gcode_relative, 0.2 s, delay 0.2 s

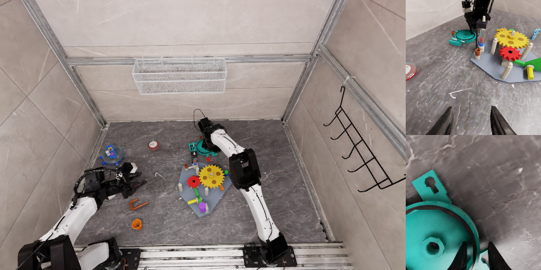R 521 -112 18, 32 -12 -94, -33 -94 1, 25. L 283 220 136, 53 -73 -43, -81 -59 0, 41. Camera -104 -50 896, 64 0 -77, -2 -100 -1

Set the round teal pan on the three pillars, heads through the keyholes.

T1 G91 G1 X0.0 Y0.0 Z0.0 A0.0 B0.0 C-0.1 S21.7
T2 G91 G1 X0.0 Y0.0 Z0.0 A0.0 B0.0 C0.0 S40.2
